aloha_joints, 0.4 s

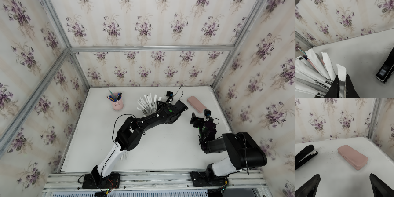R joints 3 89 12 66 11 4, 364 -314 118, 98 -13 -17, -14 -99 -4, 84. L joints -54 136 116 -36 -68 -26, 441 -34 166, 87 38 -31, 21 -87 -45, 9. Camera -126 51 877, 65 -1 -76, -2 -100 0
[-0.940, 2.369, 2.021, -0.633, -1.186, -0.456, 0.10, 0.051, 1.557, 0.211, 1.155, 0.193, 0.069, 1.00]

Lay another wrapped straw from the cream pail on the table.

[-0.938, 2.367, 2.023, -0.596, -1.184, -0.431, 0.09, 0.051, 1.557, 0.211, 1.155, 0.193, 0.069, 1.00]
